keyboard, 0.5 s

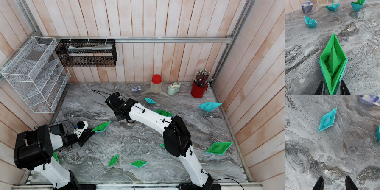R -105 771 529, -6 81 58, 91 -20 37, 32. L -303 856 446, 75 34 56, 59 2 -80, 19. Camera 901, 0 76 65, 100 1 0

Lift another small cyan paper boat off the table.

R> a1 L> x3
